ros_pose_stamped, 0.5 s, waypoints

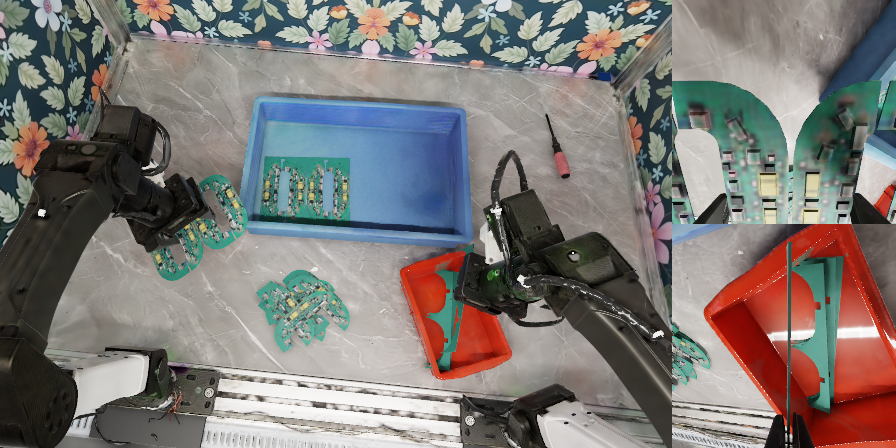R 179 -178 133, 6 27 -96, -18 -94 -28, 2. L 247 268 140, 12 -25 -96, 59 -76 27, 68. Camera -10 16 824, 38 2 -92, 10 -99 2
right_pose: {position: {x: 0.1793, y: -0.1776, z: 0.1328}, orientation: {x: -0.986, y: 0.092, z: -0.017, w: 0.139}}
right_gripper: {position: 0.0017}
left_pose: {position: {x: 0.2468, y: 0.2676, z: 0.1397}, orientation: {x: 0.938, y: 0.317, z: 0.016, w: 0.140}}
left_gripper: {position: 0.0681}

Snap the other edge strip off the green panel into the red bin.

right_pose: {position: {x: 0.1718, y: -0.1845, z: 0.1271}, orientation: {x: -0.989, y: 0.087, z: -0.003, w: 0.116}}
right_gripper: {position: 0.0000}
left_pose: {position: {x: 0.2033, y: 0.3255, z: 0.0975}, orientation: {x: 0.979, y: 0.194, z: 0.040, w: 0.048}}
left_gripper: {position: 0.0642}
